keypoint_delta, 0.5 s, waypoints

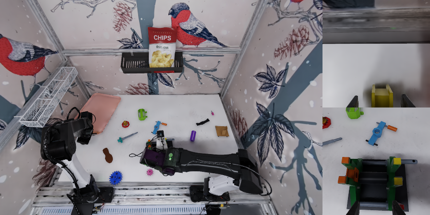R -11 698 308, -12 70 71, 99 3 13, 33. L -525 857 438, -49 87 1, 1 -1 100, 48. Camera 881, -1 77 64, 100 1 0

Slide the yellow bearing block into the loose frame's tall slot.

R499500500497501498506501499 L501500501503500489501500515
